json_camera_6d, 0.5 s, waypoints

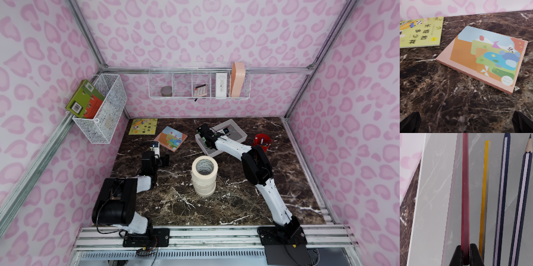R 76 31 1052, 14 -10 99, 51 86 1, 7. L -232 116 942, 0 -40 92, 100 5 2, 92. Camera 879, -1 -63 -78
{"right": {"position": [0.076, 0.031, 1.052], "rotation": [0.849, -0.501, -0.171, 0.510, 0.860, 0.012], "gripper": 0.007}, "left": {"position": [-0.232, 0.116, 0.942], "rotation": [0.059, -0.915, -0.400, 0.998, 0.054, 0.023], "gripper": 0.092}}

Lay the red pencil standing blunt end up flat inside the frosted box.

{"right": {"position": [0.082, 0.034, 1.059], "rotation": [0.823, -0.518, -0.233, 0.532, 0.847, -0.002], "gripper": 0.017}, "left": {"position": [-0.232, 0.116, 0.942], "rotation": [0.059, -0.915, -0.400, 0.998, 0.054, 0.023], "gripper": 0.092}}
